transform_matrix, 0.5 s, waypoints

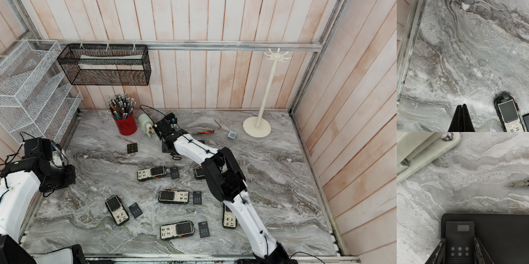R 498 25 29, 57 2 -82, 3 -100 0, 35. L 262 384 140, 35 11 -93, 29 -96 0, 0. Camera -120 -73 870, 64 -1 -77, -1 -100 0
right matrix: 0.819 0.032 0.572 0.498 0.026 -0.999 0.018 0.025 0.573 0.000 -0.820 0.029; gripper: 0.035
left matrix: 0.888 0.294 0.353 0.262 0.275 -0.956 0.106 0.384 0.369 0.003 -0.930 0.140; gripper: 0.000

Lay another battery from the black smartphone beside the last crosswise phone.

right matrix: 0.796 0.095 0.598 0.481 0.053 -0.995 0.087 0.002 0.603 -0.038 -0.797 0.077; gripper: 0.030
left matrix: 0.889 0.294 0.352 0.262 0.274 -0.956 0.108 0.385 0.368 0.000 -0.930 0.141
